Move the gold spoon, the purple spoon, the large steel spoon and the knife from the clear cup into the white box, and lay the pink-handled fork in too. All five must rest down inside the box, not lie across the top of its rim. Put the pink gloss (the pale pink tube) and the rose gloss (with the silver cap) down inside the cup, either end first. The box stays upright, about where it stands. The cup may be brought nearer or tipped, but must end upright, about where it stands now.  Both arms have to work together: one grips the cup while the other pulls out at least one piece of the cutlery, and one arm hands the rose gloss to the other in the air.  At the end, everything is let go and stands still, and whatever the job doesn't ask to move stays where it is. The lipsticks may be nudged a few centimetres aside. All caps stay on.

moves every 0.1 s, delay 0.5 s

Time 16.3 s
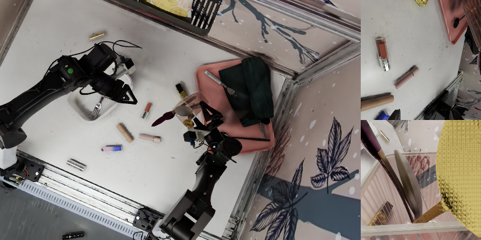C585 R508739281447508584554427541067 L456740283562569463565428475048

L536491472484507488500
L529497475492504493500
L524495477497503494500
L515497480499503496500
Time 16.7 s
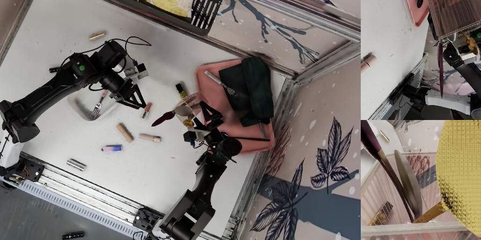C585 R508739281447508584554427541067 L467730274569539439549413500048

L507501482499503499500
L503501488
L500499492
L500498494
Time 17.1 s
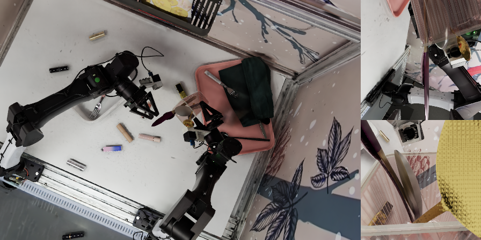C585 R508739281447508584554427541067 L477731267569527433545411510048

L500497494
L500498493
L500497493
L499497494
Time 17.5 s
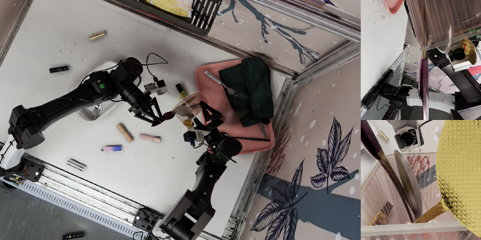C585 R508739281447508584554427541067 L478731264569527433545411510048

L499496495
L499496496
L498495498
L499496498
L499496499
L499498499
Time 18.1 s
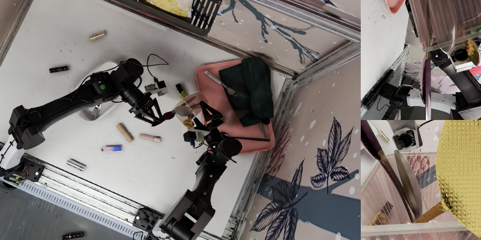C585 R508739281447508584554427541067 L479732263568527432545411510048

hold
hold
hold
hold
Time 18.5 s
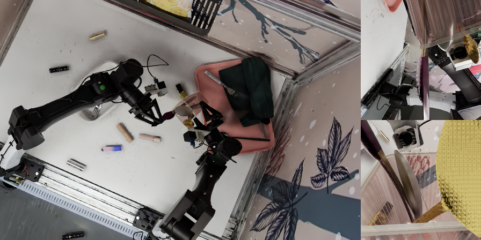C585 R508739281447508584554427541067 L478731263568527432544411509048

L500500500500500500460
L500500500500500500460
L500500500500500500472
L500500500500500500494
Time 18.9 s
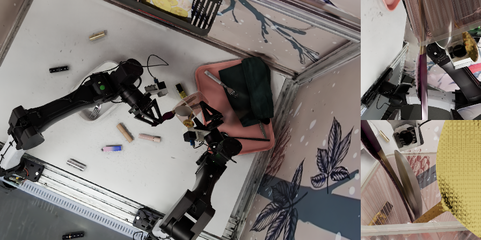C585 R508739281447508584554427541067 L478731262568526431544411509048

hold
hold
L498498498
L495496497
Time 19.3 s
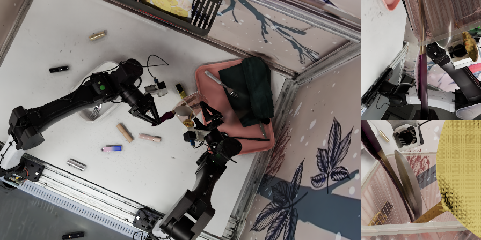C585 R508739281447508584554427541067 L478731262568526431544411509001

L487490492501500499500
L481486488
L471480481
L466477477502500497500
L461474474502500497500
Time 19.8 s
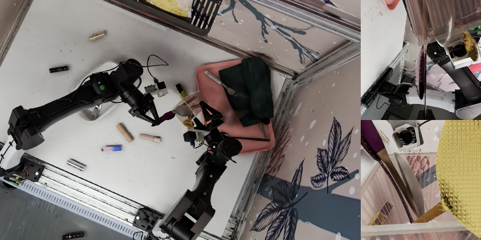C585 R508739282447508584554427541067 L478730262568526431544411509001

L458474472502499497500
L455482476504500500500
L452491480507500502500
L449510493516502507500
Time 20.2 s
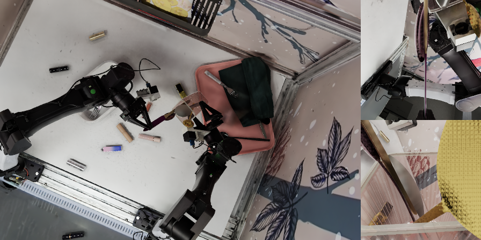C585 R507739282447508584554427541067 L468726256567526431545411510001

L443531504523502512500
L441547521530505516500
L440551533535507518500
L443546539537512518500
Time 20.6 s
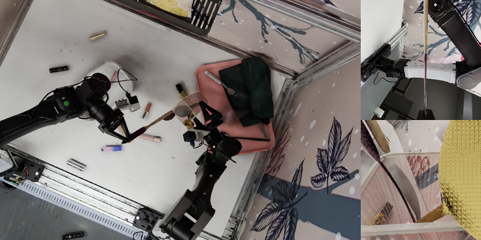C585 R507739282447508584554427541067 L453716246567526431543410507001

L446547541536516519500
L450549545534517521500
L451551548533517522500
L452548550533516523500
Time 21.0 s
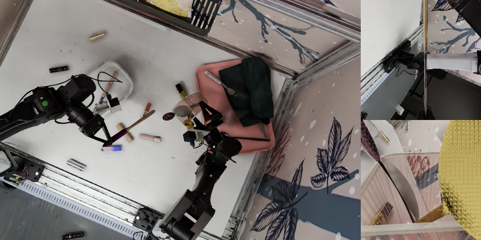C585 R507739282447508584554427541067 L439722248564544437549414489001

L452544552533516522500
L451539550531518524500
L449536548529519525500
L448531543524520527500
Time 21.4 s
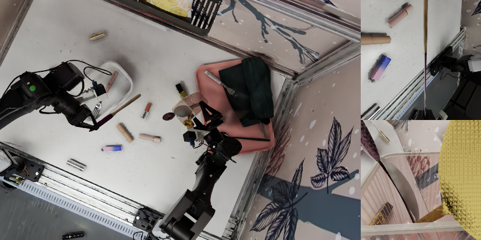C585 R507739282447508584554427541067 L424734264550574455556433451001

L447528539521520528500
L457530533516515524500
L468532528513512519500
L483540521508506512500
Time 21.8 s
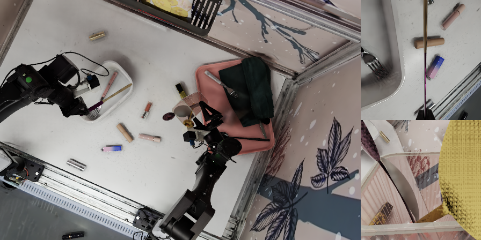C585 R507739282447508584554427541067 L411743279532592477556462426001

L495546517505502505500
L503551516504500500500
L507554516504499497500
L506551514504499496500
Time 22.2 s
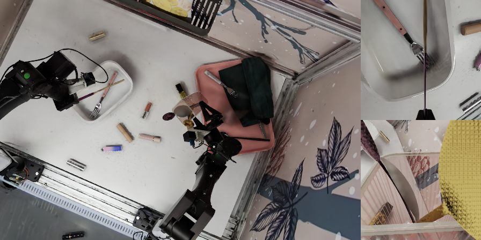C585 R507739282447508584554427541067 L400748288515599492549486414001

L505548512503499496500
L498538506500499499500
L492529500497499502500
L490521499496499504500
